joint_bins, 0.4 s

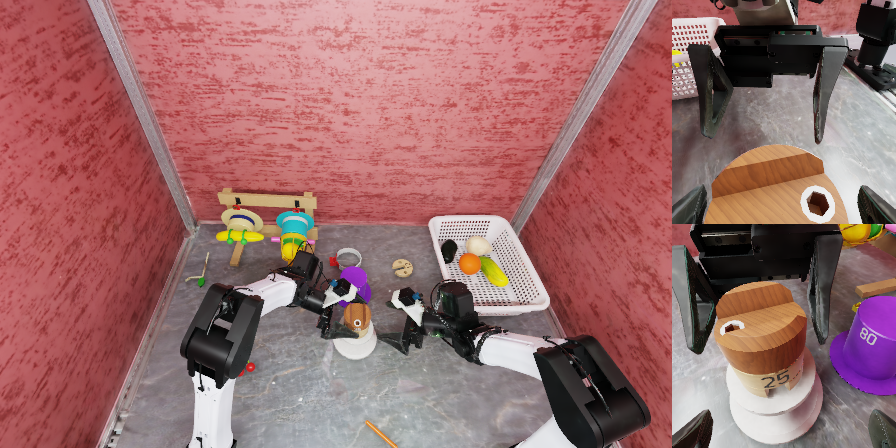R joints 19 94 38 22 -48 -24, 318 -65 113, 28 88 -38, 95 -32 -3, 90. L joints -20 117 74 -25 73 66, 319 11 121, -24 -93 -28, -97 24 2, 88. Camera -97 72 888, 69 0 -72, 1 -100 2

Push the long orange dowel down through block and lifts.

128 128 128 128 128 128 255 128 128 128 127 128 128 247
